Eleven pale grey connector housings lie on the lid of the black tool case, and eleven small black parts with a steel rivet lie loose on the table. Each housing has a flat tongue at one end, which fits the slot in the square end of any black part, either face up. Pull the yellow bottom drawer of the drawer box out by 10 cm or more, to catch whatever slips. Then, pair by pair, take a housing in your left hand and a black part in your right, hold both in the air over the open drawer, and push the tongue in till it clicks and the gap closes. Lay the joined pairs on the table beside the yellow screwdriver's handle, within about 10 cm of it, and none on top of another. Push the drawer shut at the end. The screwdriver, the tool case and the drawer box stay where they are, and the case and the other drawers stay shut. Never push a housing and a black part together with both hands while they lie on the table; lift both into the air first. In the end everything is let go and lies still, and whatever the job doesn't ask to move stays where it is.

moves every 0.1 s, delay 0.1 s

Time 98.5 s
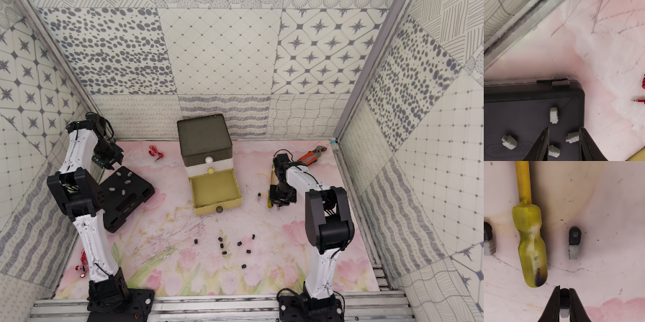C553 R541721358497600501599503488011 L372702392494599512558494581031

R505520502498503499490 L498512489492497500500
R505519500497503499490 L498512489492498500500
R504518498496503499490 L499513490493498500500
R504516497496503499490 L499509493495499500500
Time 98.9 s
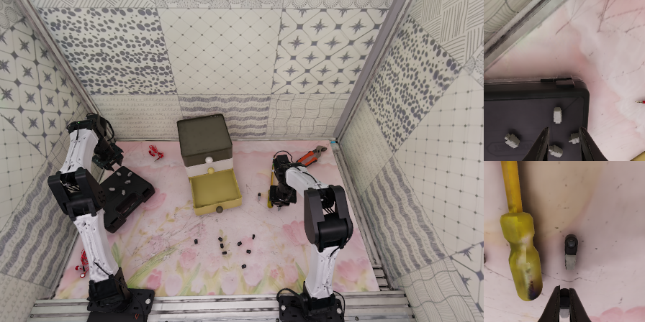C553 R542723359499600502599501488011 L371703391494599508557497582031

R503514496496503500490 L499503496
R503513496496503500490 L499501498
R503512496496503500490
R503512496496503500490
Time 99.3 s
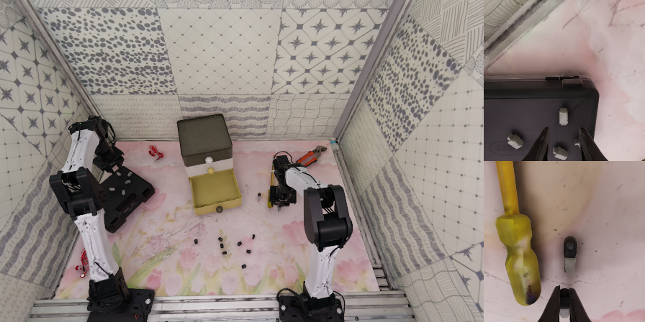C553 R542724359499600502599501488011 L371704389493600505556500583031

R502511496496502500490
R501507497497501500490
R500503498
hold
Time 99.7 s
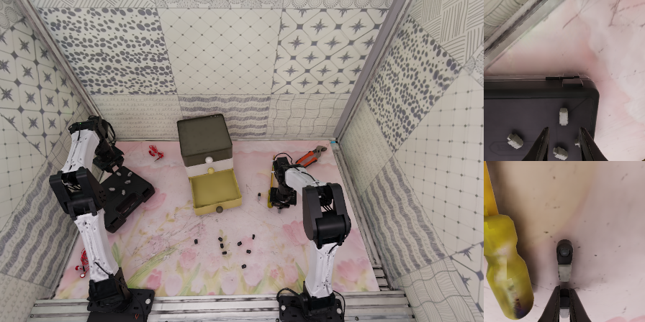C553 R543727358500600499599500486011 L371704389493600505556500583031

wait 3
R499499501500500500514
R500499501500500500510
R500499501500500500508
hold
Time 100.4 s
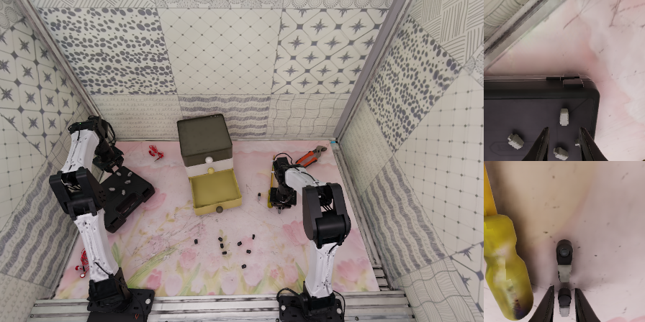C553 R543727358500600499599500485021 L371704389493600505556500583031

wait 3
R500493500
R500487500
R496472494500495500500
R492457488501491500500
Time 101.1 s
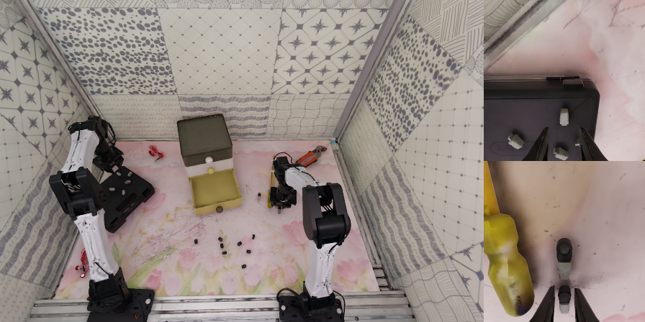C553 R543726358500600498599500485021 L371704389493600505556500583031

R479450472501477500500
R468447459503464501500
R457461445502450501511
R456480434500441500511
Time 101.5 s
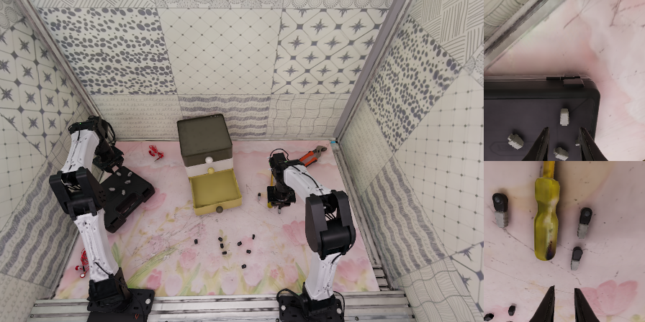C553 R536713352499600500600501506023 L371705389494600505556500583031

R458498432498436499506
R459505435499433499500
R460509441501431500500
R460510446503431502500
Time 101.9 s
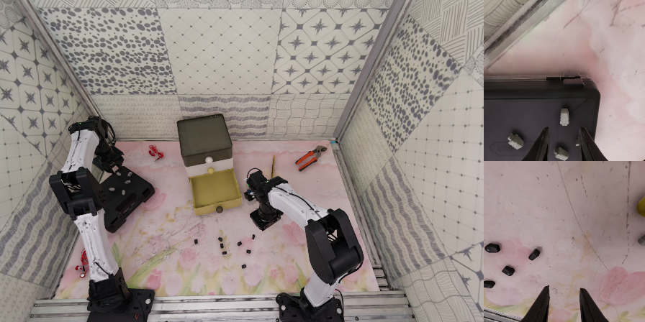C553 R522712329501600496577502564031 L371705389494600504556500583031

R466514458504439503500
R471517468504447504500
R482516483504463504500
R488513492504474503500
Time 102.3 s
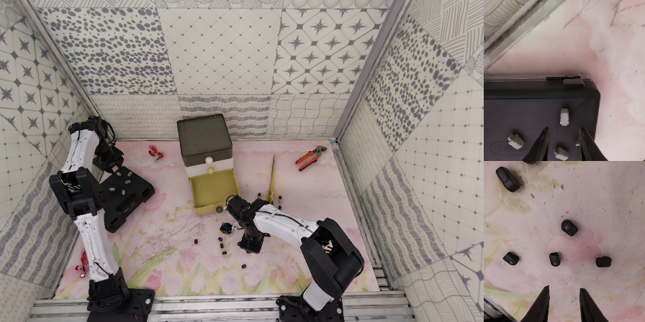C553 R512718314503600496528503596031 L371705389494600504556500583031

R493507499504485503500
R496504500503490502500
R498503499502493501500
R500502497501495500500
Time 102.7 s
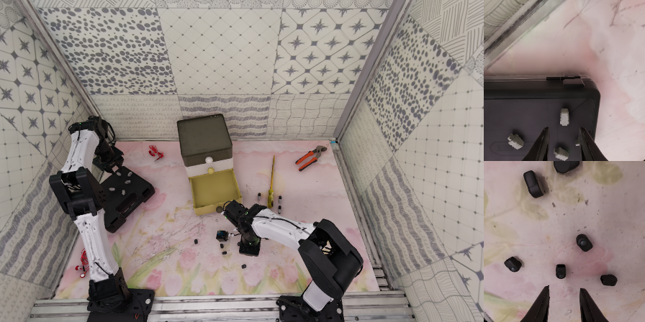C553 R510720314501600499515501599031 L371705389494600504556500583031

R501502496501496500500
R501502496500496500500
R501501496500497500500
hold
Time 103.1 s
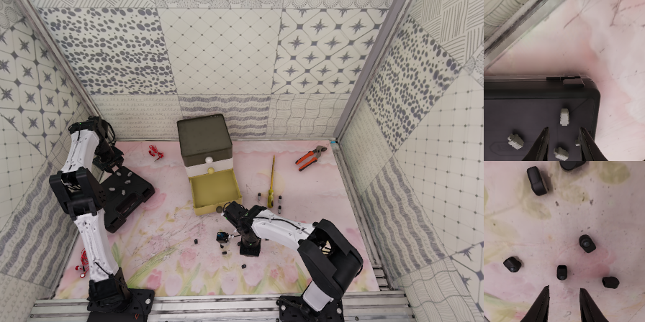C553 R510721313501600499512501599031 L371705389494600504556500583031

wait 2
R499498501
R499498501
R499498501
hold
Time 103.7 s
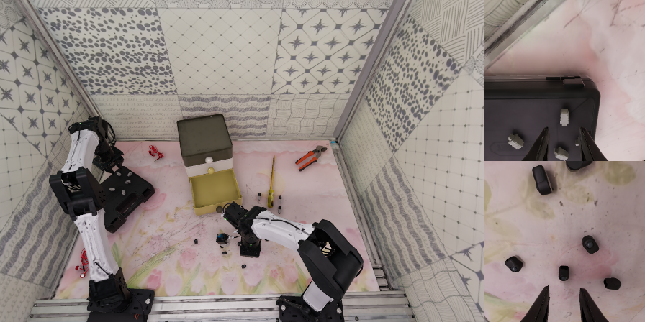C553 R510721313501600499510501599031 L371705389494600504556500583031

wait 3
R500504500 L500503501
R500508499 L499507501
R500508499 L499507501
R501510498500501500500 L499507502
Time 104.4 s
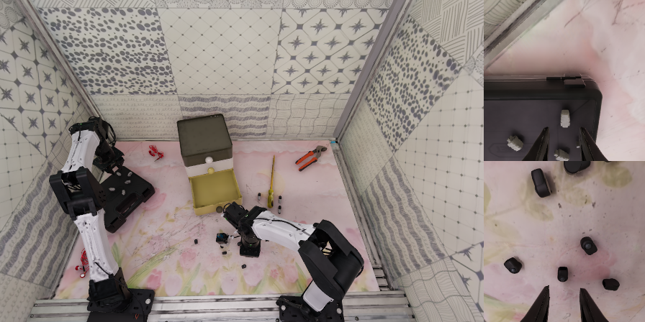C553 R510721313500600500510500599031 L371706389494600504556501583031

R500511499 L498506504
R501513499 L498507504
R500511499 L498505504
R500512499 L498506503
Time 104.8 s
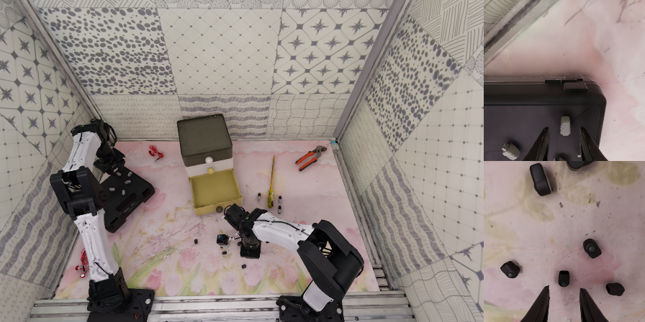C553 R510723313499600500510500599031 L371709389494600503556501583031

R501514499 L497505504
R502514498498502498500 L498504503
R502512497498502498500 L498501503
R502509498498502498500 L498500503
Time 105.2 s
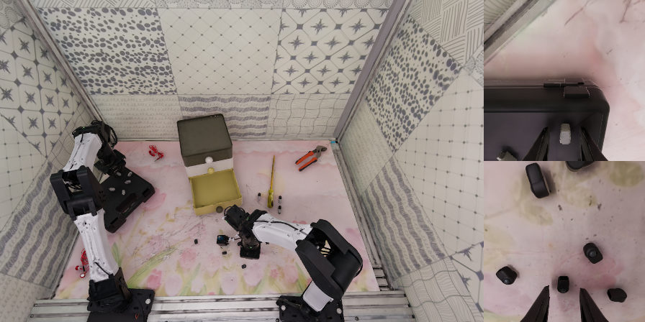C553 R510725313499600501510499599031 L371711389494600503556501583031

R502508498498501498500 L498499502
R503508497498501498500 L498499502
R503508497498501498500 L499499502
R503507497498501498500 L499499502
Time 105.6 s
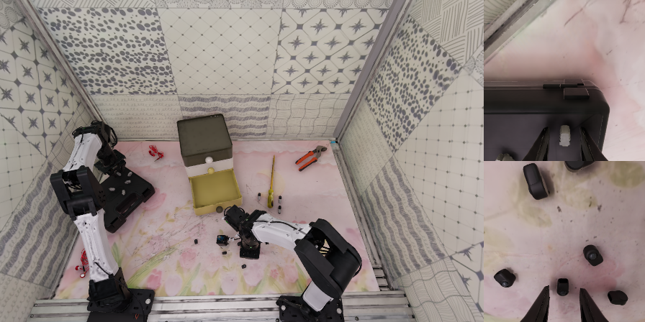C553 R510725313499600501511499599031 L371711389494600504556500583031

R502504498 L499499502
L499499502
L499499502
L499499502
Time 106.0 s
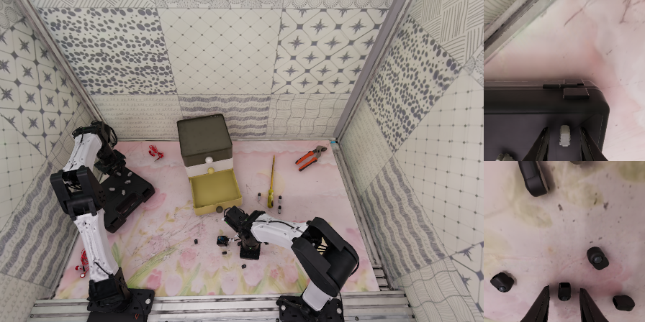C553 R510727313500600500511500599031 L371711389494600504556500583031

hold
hold
L500499498
L500499498
L501499498
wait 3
R500501500500500500488 L500500499500500500485
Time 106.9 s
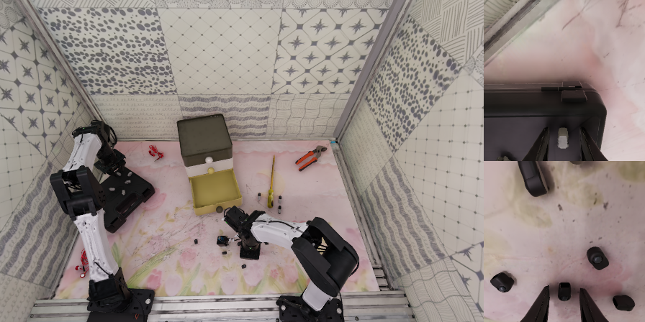C553 R510727313500600500511500599031 L371711390494600505556499583031

R500501500500500500488 L500500499500500500485
R500502500500500500487 L500500499500500500486
R499502500500500500493 L500500499500500500494
R499502501500500500492 L500500500500500500493
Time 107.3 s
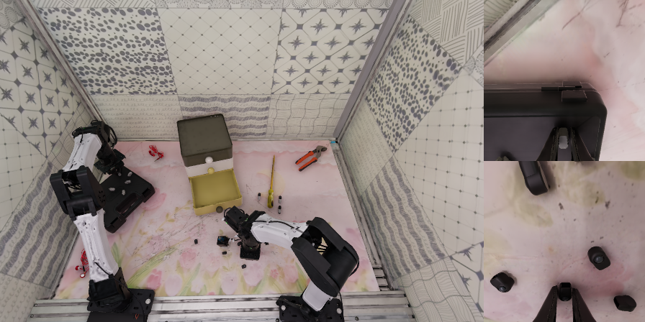C553 R510727313500600500511500599015 L371711390494600505556499583013

R499501501500500500495
hold
hold
hold
R499496501500500500489 L500494500500500500491
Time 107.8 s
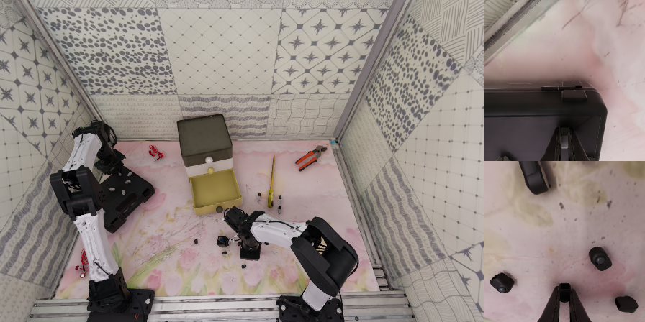C553 R510727312500600499511501599011 L371711390494600505556499583009

R499491501500500500489 L500489500500500500491
R498480503500503503490 L506475498503502499491
R496470505501506507490 L511462497506503498491
R490458511502513518490 L525452500518508496491
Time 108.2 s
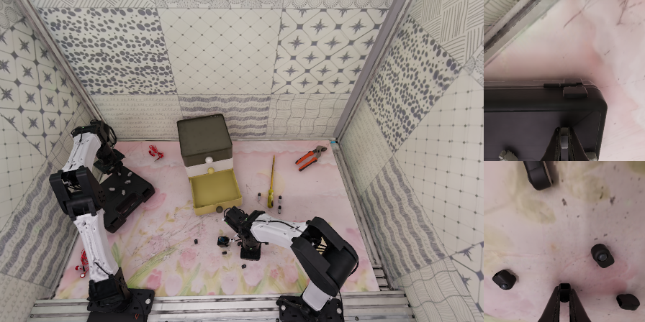C553 R511726312501600498512502599011 L371709389494600505556499583009

R485449515503519528490 L538445504529513494491
R478447524504522539490 L550448504539518491491
R471448529506523546490 L558450514548523490492
R468454534508520549490 L562459513550527490492
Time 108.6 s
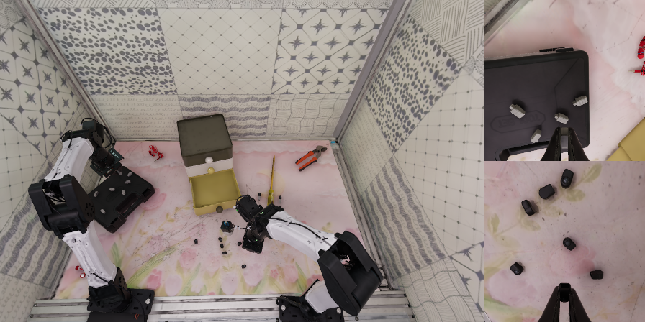C553 R508713318477597505530503595011 L381696381501597525564480575009

R465453540510516550490 L563464512549530491492
R463451546514511551490 L564464511550532493492
R463446550517507551490 L565462509550534495492
R464444549521501549490 L567458508552536496492
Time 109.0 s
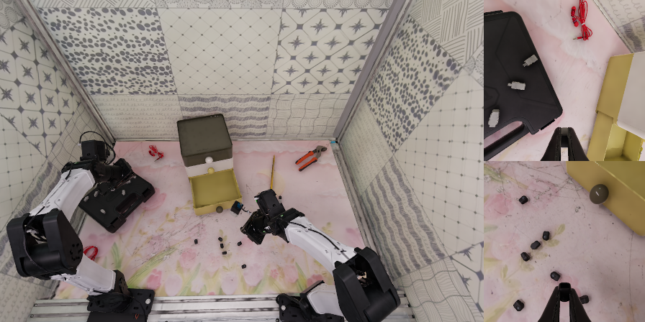C553 R503706327442579518546514587011 L400691375521580556576450543009

R466440549523497548490 L568454507553537497492
R468446545523492544490 L569451505554539498492
R472451541523488541490 L570449502555540499492
R474456537523484537490 L571448500557541499492
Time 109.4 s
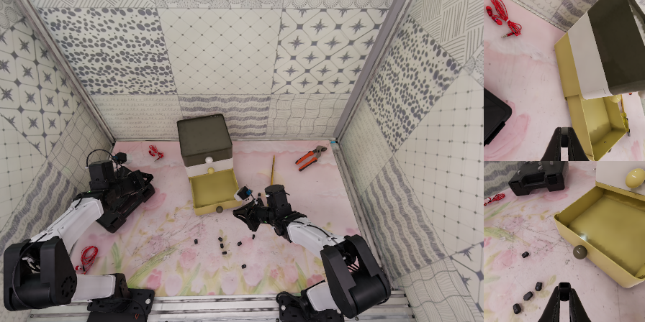C553 R495700341417547528542522588011 L419688371546553571579439494009

R477460535522481533490 L571447496558542500492
R478464535521479529490 L570453494556542500492
R478465538521478526490 L569463492553541500492
R478466538522477522490 L568473491548539500492
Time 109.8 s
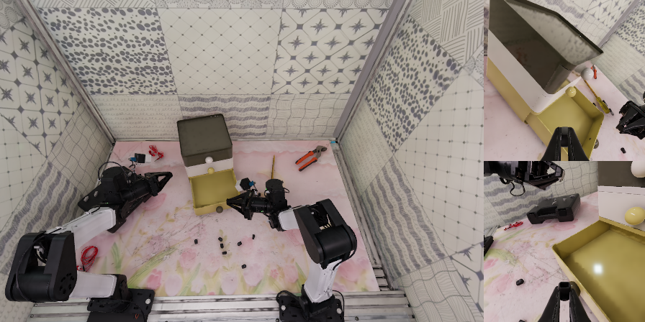C553 R488700353404520519524525594011 L440681370573522564566453441009

R477468536521477518490 L567480489544538500492
R476467527520478514490 L564479490540535499492
R475467519518479510490 L560476494538532497492
R478471508514482507490 L550477495532526496492
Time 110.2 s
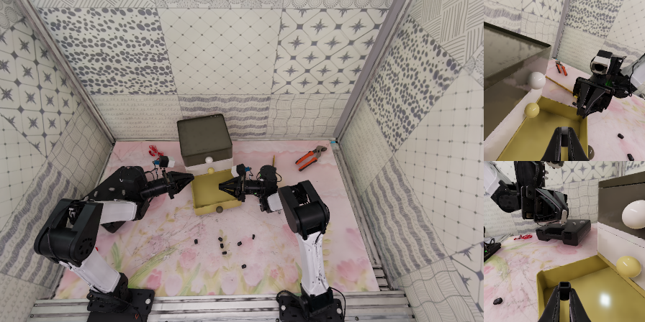C553 R480695366400502501501513599011 L460682368592506538538475411009

R478476500511484505490 L541484495525520496492
R483484494507489503490 L529489495518514497492
R488490494504492502490 L521491497513510498492
R494492497503496501490 L512492499510507498492
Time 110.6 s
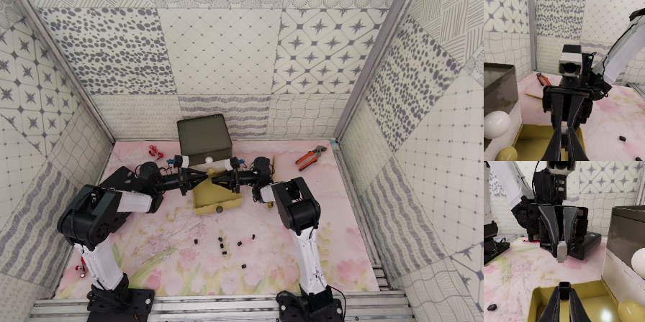C553 R474690368401498487487504599011 L472680367598498521521491403009

R497492500504498501490 L508493499508505498492
R499493501504499501490 L506495499507504499492
R499493501504499501490 L505496499506503499492
R499492501504499502490 L505496499505503499492
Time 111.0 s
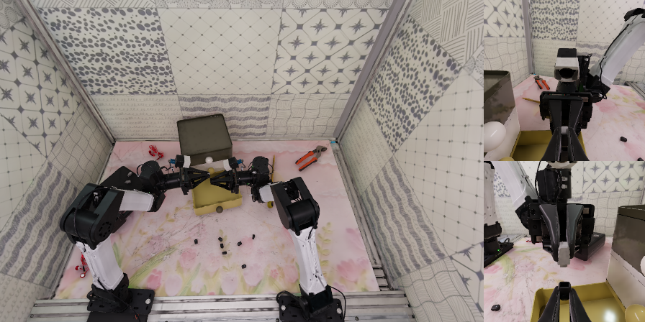C553 R473690367401498485485506599011 L473679367598497519519494402009

R499492502505499502490 L505496499505503499492
R499493501505500502490 L505497500504503499492
R499496501503500501490 L503498500503502499492
hold
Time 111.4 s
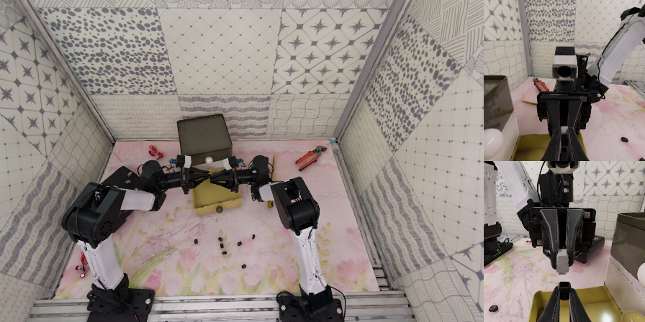C553 R473688367401497484484502599011 L474678367599496517517497401009

hold
hold
hold
hold
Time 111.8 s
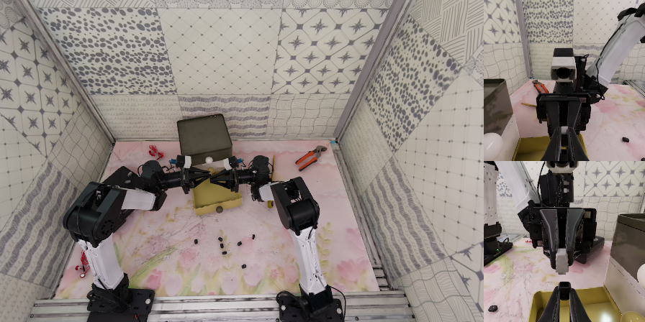C553 R473688367401497484484502599011 L474678367599495516516499401009

hold
R500498499 L500503501
R500497498 L500505501
R500495499 L500507501
R501493499 L500507501
R501485499503501501490 L500513499495500502492
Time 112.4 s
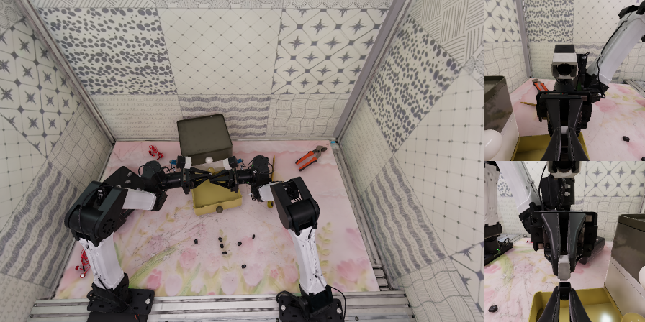C553 R473688367401497484484501599011 L474679367599495516516498401009

R501476500506501503490 L500520498491500503492
R501466501510502504490 L499529496486500504492
R501456501515502506490 L499538494482501505492
R501446501518503508490 L498547491478501507492
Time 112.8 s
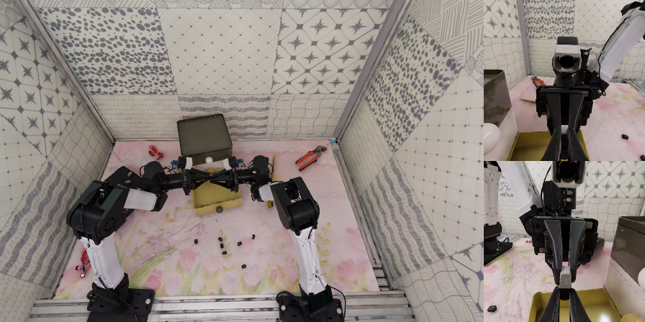C553 R473688367401497484484500599011 L474681367599497516516496401009

R502435501523503510490 L498557488473501508492
R502423500527504512490 L497568485467502510492
R503412499532505514490 L496579481462502511492
R502434500524504510490 L497557487472501508492
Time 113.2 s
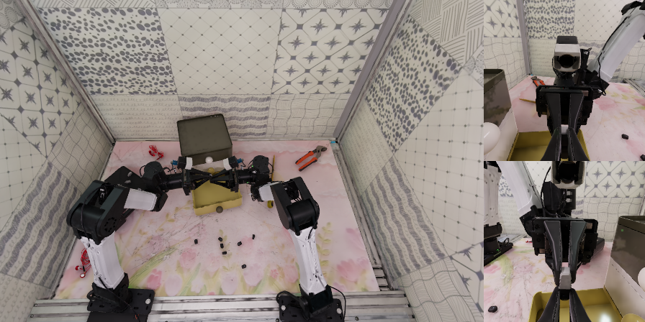C553 R473688367401497484484501599011 L474681367599497516516496401009

R501456501515502506490 L499536493483501505492
R501476500507501503490 L499514496493500502492
R501497498498500499490 L500493499503499499492
R501496499 L500494499
R501495499 L500495499
R501494499 L500496499
R501494499 L500496499
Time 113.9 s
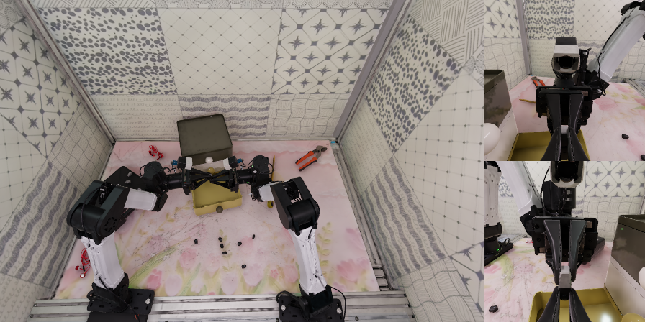C553 R473688367401497484484501599011 L474681367599496516515497401009

R501494499 L500496499
R501493499 L500496499
R501493499 L500496498
R501492499 L499497499
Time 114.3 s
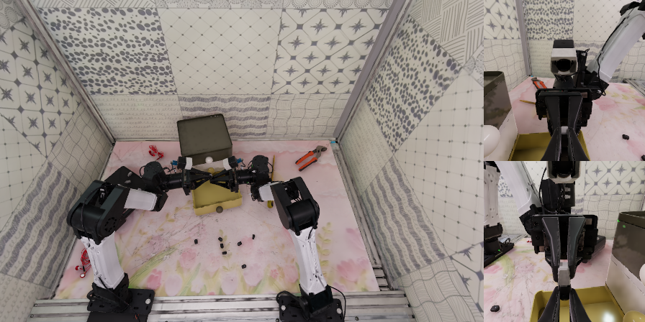C553 R473688367401497484484504599011 L474681367599496515515498401009

R501493499 L499498499
R500495499
R500497499
L499503500
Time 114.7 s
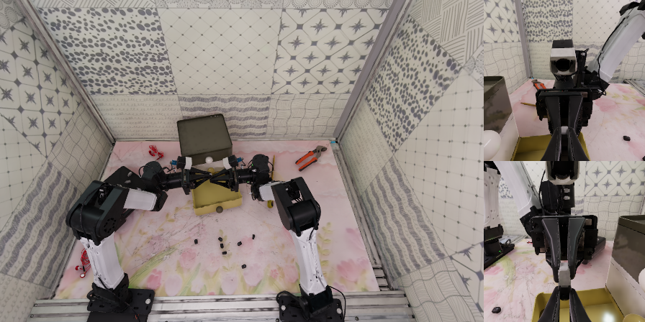C553 R473687367401497484484503599011 L475679367599495515515499401009

L499504500
L499503500
L499503500
L500502501
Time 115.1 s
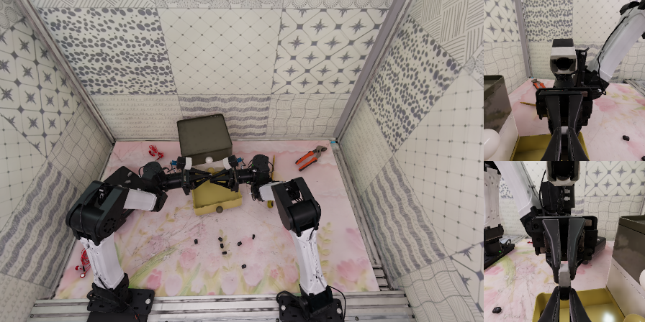C553 R473687367401497484484503599011 L474680367599495515515499401009

hold
hold
L500500501500500500524
L500500501500500500524
L500500501500500500518
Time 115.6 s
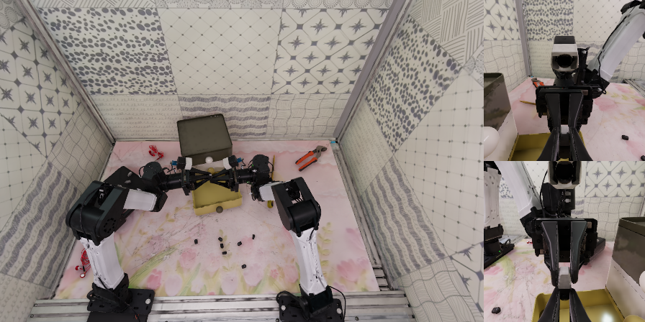C553 R473686367401497484484502599011 L474680367599496516515498401022

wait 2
L500498500
R503501501 L495496500501499500500
R506502502499501500490 L489494499501497500500
R513504502496505499490 L474493495498492500500
